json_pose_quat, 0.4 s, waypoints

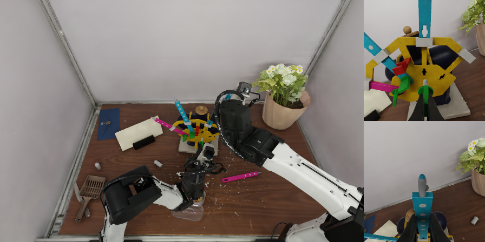R 377 -96 382, 96 -7 -25, -15 -94 -31, 18. L 337 -20 171, 99 -16 2, -15 -94 -31, 6. Camera -126 46 885, 65 1 -76, 0 -100 -2
{"right": {"position": [0.377, -0.096, 0.382], "rotation": [0.078, -0.776, 0.159, -0.606], "gripper": 0.018}, "left": {"position": [0.337, -0.020, 0.171], "rotation": [0.054, -0.680, 0.166, -0.712], "gripper": 0.006}}

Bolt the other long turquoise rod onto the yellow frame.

{"right": {"position": [0.381, -0.086, 0.366], "rotation": [0.087, -0.769, 0.164, -0.611], "gripper": 0.000}, "left": {"position": [0.342, -0.020, 0.169], "rotation": [0.051, -0.679, 0.169, -0.713], "gripper": 0.000}}
